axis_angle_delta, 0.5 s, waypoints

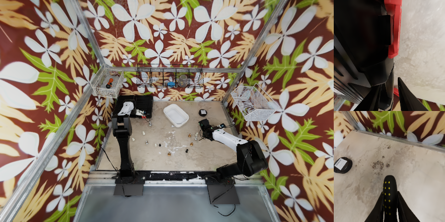R 310 -318 92, 43 -57 -70, -88 -45 -16, 27. L 499 364 56, 22 14 -97, -98 2 -22, 36. Camera -116 66 895, 63 -1 -78, 0 -100 1

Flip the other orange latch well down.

right position: 2.4 11.2 1.1; rotation: 0.06 0.00 1.00 39.4; gripper: 0.0
left position: 0.1 -0.1 0.2; rotation: -0.09 -1.00 -0.03 0.4; gripper: 3.6
